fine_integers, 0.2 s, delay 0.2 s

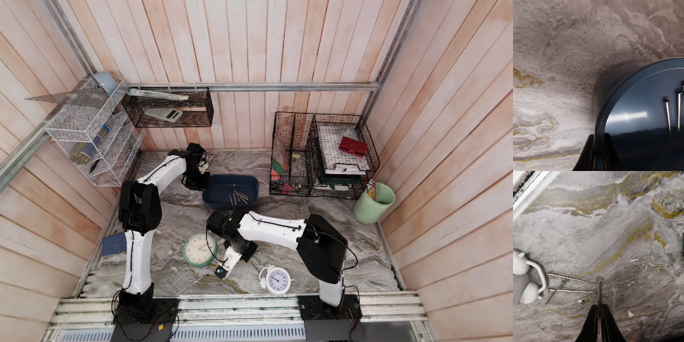R 161 -13 69, 0 -2 -100, 59 81 -1, 2. L 461 161 55, 12 -19 -98, -7 -98 18, 5. Camera -119 -63 882, 63 -1 -77, -2 -100 -1
16082,-1325,6869,9779,29797,-261,231,46050,16091,5484,29500,-814,1818,544

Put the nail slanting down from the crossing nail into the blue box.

16295,-1324,7168,9674,29792,-273,0,45869,16159,5088,29642,-637,1670,0
